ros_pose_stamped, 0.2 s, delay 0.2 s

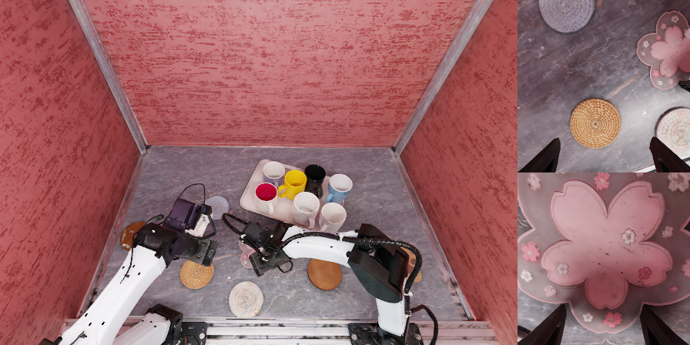R 209 26 14, 15 8 -99, 46 -89 0, 71. L 204 229 140, 34 -13 -93, -35 -94 1, 85. Camera -119 62 883, 63 0 -77, 0 -100 1
right_pose: {position: {x: 0.2091, y: 0.0264, z: 0.0138}, orientation: {x: -0.968, y: -0.237, z: -0.082, w: 0.020}}
right_gripper: {position: 0.0713}
left_pose: {position: {x: 0.2040, y: 0.2291, z: 0.1400}, orientation: {x: 0.967, y: -0.174, z: 0.182, w: 0.037}}
left_gripper: {position: 0.0853}

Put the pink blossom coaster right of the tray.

right_pose: {position: {x: 0.2026, y: 0.0106, z: 0.0430}, orientation: {x: -0.968, y: -0.242, z: -0.062, w: -0.002}}
right_gripper: {position: 0.0480}
left_pose: {position: {x: 0.2041, y: 0.2293, z: 0.1399}, orientation: {x: 0.967, y: -0.174, z: 0.182, w: 0.036}}
left_gripper: {position: 0.0862}
